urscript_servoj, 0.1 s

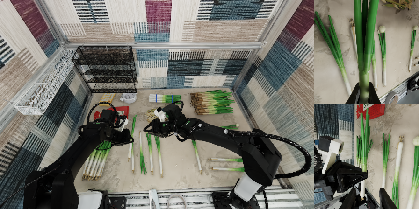R joints 44 102 70 -5 -30 59, 299 91 161, 14 84 -53, 7 -54 -84, 36. L joints -7 80 55 -49 29 -12, 270 186 115, 16 -51 -84, -5 -86 51, 13. Camera -45 51 798, 63 -1 -78, -4 -100 -1
servoj([0.7644, 1.7800, 1.2201, -0.0897, -0.5314, 1.0267]) # right
rq_move(157) # right
servoj([-0.1289, 1.3894, 0.9569, -0.8491, 0.5111, -0.2013]) # left
rq_move(220) # left

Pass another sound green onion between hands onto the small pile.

servoj([0.8341, 2.0527, 1.6374, -0.6444, -0.3461, 0.8934]) # right
servoj([-0.0890, 1.2842, 0.9031, -1.0116, 0.0885, 0.0027]) # left
rq_move(225) # left
